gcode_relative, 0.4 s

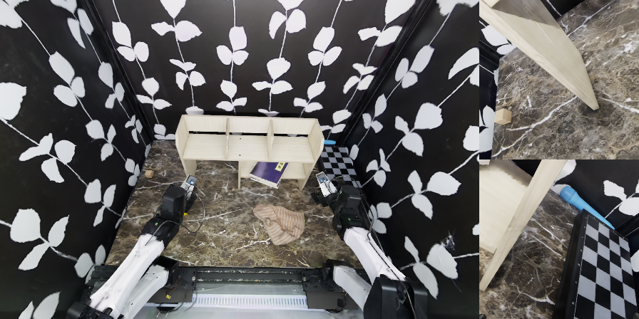R 340 -327 171, 92 -2 -39, 20 -83 52, 93. L 293 281 187, 87 13 -47, -17 -83 -53, 70. Camera -113 52 893, 63 -1 -78, 1 -100 2

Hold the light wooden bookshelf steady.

T1 G91 G1 X-22.5 Y29.7 Z-8.0 A-12.5 B-1.5 C9.8 S93.4
T2 G91 G1 X0.2 Y-0.1 Z10.9 A12.4 B-3.5 C-7.4 S69.8
